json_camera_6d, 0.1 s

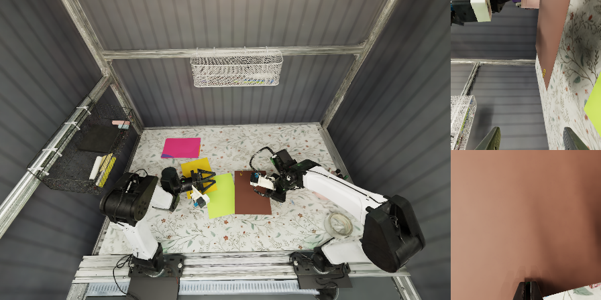R 177 187 760, -32 52 79, 29 -74 61, 6. L -56 125 796, 95 -20 24, -4 68 73, 56. Camera 821, -3 -62 -79
{"right": {"position": [0.177, 0.187, 0.760], "rotation": [-0.900, -0.427, -0.086, 0.292, -0.738, 0.609], "gripper": 0.006}, "left": {"position": [-0.056, 0.125, 0.796], "rotation": [0.307, 0.705, -0.640, -0.037, 0.681, 0.732], "gripper": 0.056}}

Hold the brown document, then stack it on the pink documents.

{"right": {"position": [0.175, 0.179, 0.742], "rotation": [-0.891, -0.434, -0.132, 0.280, -0.756, 0.591], "gripper": 0.002}, "left": {"position": [-0.023, 0.143, 0.791], "rotation": [0.137, 0.748, -0.649, -0.005, 0.656, 0.755], "gripper": 0.056}}
